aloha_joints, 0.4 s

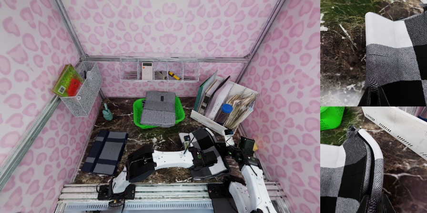R joints -19 41 23 -31 -29 -14, 231 -299 104, 70 27 -67, 18 -96 -20, 17. L joints -78 121 95 -54 -38 -84, 190 -107 89, 62 -2 -78, 13 -98 13, 9. Camera -122 60 882, 65 0 -76, -1 -100 -1
[-1.366, 2.107, 1.663, -0.940, -0.659, -1.475, 0.10, -0.339, 0.708, 0.398, -0.548, -0.504, -0.242, 0.19]

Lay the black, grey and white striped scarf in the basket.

[-1.368, 2.082, 1.695, -0.969, -0.700, -1.495, 0.01, -0.349, 0.703, 0.433, -0.585, -0.499, -0.269, 0.00]
